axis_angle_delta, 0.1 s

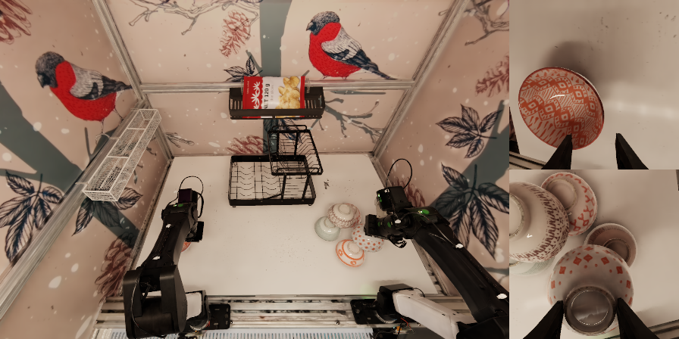R 220 -306 142, 32 -9 -94, -26 -97 0, 46. L 243 365 91, 15 25 -96, 2 -97 -25, 38. Camera -107 112 855, 66 -1 -75, -3 -100 -2

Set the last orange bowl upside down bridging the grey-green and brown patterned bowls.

right position: 0.0 0.1 -1.7; rotation: 0.67 0.61 0.42 0.2; gripper: 0.0
left position: 0.3 -0.7 -1.6; rotation: 1.00 0.04 -0.07 2.5; gripper: 3.8
